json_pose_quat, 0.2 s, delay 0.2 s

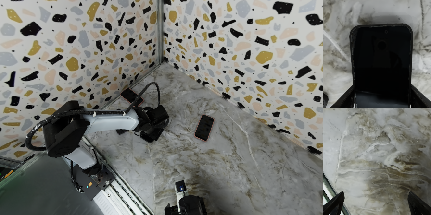R 157 -69 85, 25 38 -89, 83 -55 0, 93. L 305 242 37, 23 10 -97, 18 -98 -6, 74. Camera 120 2 769, 38 35 -86, 67 -74 0
{"right": {"position": [0.157, -0.069, 0.085], "rotation": [0.110, -0.856, -0.461, -0.208], "gripper": 0.093}, "left": {"position": [0.305, 0.242, 0.037], "rotation": [0.042, -0.988, -0.087, -0.120], "gripper": 0.074}}

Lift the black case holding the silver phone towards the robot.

{"right": {"rotation": [0.109, -0.856, -0.461, -0.207]}, "left": {"position": [0.280, 0.217, 0.052], "rotation": [-0.017, -0.980, 0.116, -0.160], "gripper": 0.060}}
